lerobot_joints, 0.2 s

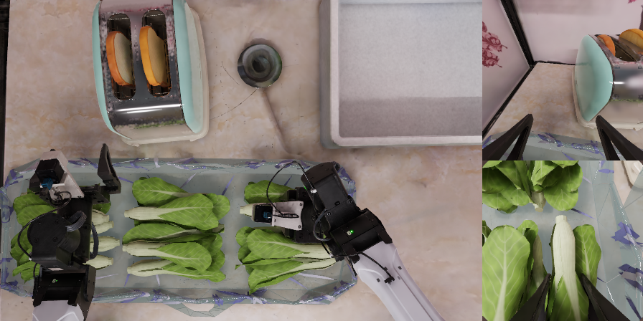R joints 29 106 65 -31 -26 -52, 302 -48 46, 3 52 -85, 100 -7 0, 42. L joints 2 82 32 28 -3 -3, 410 328 145, 93 9 -36, 10 -99 2, 94. Camera 366 10 953, 4 3 -100, 0 -100 -3
{"right_j1.pos": 29.5, "right_j2.pos": 106.0, "right_j3.pos": 65.0, "right_j4.pos": -30.6, "right_j5.pos": -26.1, "right_j6.pos": -52.4, "right_grip.pos": 45, "left_j1.pos": 1.7, "left_j2.pos": 81.9, "left_j3.pos": 31.8, "left_j4.pos": 28.4, "left_j5.pos": -2.6, "left_j6.pos": -3.0, "left_grip.pos": 100}

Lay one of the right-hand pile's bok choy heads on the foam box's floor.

{"right_j1.pos": 29.9, "right_j2.pos": 108.9, "right_j3.pos": 64.1, "right_j4.pos": -28.5, "right_j5.pos": -24.1, "right_j6.pos": -51.5, "right_grip.pos": 34, "left_j1.pos": 1.7, "left_j2.pos": 81.9, "left_j3.pos": 31.8, "left_j4.pos": 28.4, "left_j5.pos": -2.6, "left_j6.pos": -3.0, "left_grip.pos": 100}
